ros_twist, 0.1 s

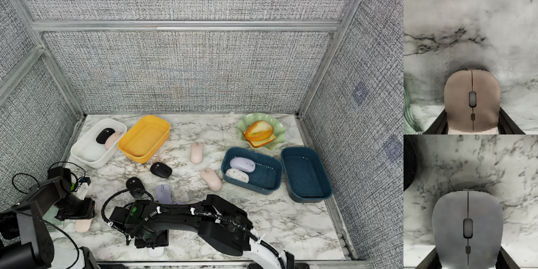R 105 108 19, -1 -3 -100, 6 -100 3, 55. L 200 386 23, 6 -2 -100, -1 -100 1, 55. Camera -124 -49 880, 64 -1 -77, -1 -100 0

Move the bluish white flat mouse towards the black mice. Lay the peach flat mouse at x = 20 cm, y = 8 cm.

right_twist: {linear: {x: 0.020, y: -0.003, z: -0.012}, angular: {x: 0.00, y: 0.00, z: 0.00}}
right_gripper: {position: 0.040}
left_twist: {linear: {x: 0.009, y: 0.005, z: 0.005}, angular: {x: 0.02, y: -0.04, z: -0.01}}
left_gripper: {position: 0.040}
